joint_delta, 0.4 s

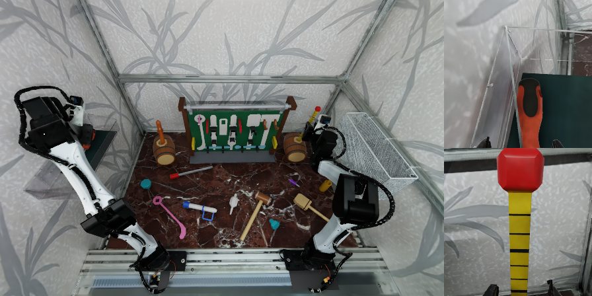R joints -11 102 64 39 -3 4, 540 -387 271, 99 -11 0, -11 -99 -6, 36. L joints 42 101 135 -71 10 35, 346 565 413, 69 38 -62, 17 -91 -37, 41. Camera -116 67 883, 64 -1 -77, -1 -100 1

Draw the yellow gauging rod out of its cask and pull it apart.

R502526540500497501499 L508516563440513514501
